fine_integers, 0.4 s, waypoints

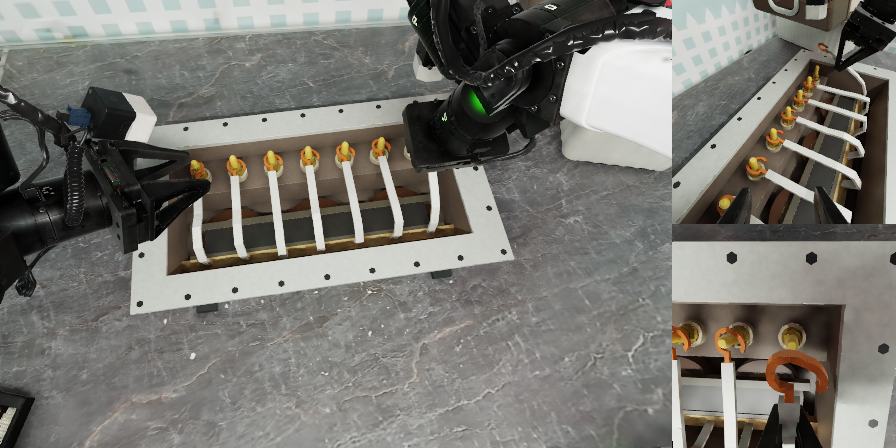R 391 -120 121, 30 8 -95, 10 -99 -6, 9. L 360 156 164, 48 -78 -39, -85 -53 1, 41. Camera 102 23 565, 42 -5 -91, -9 -100 1
39106,-12049,12119,-30320,-1465,-4659,911,36030,15637,16411,19649,-10822,12971,4141

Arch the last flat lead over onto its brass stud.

37241,-12206,9254,-30780,-1273,1104,0,36007,15644,16399,19642,-10831,12995,4248
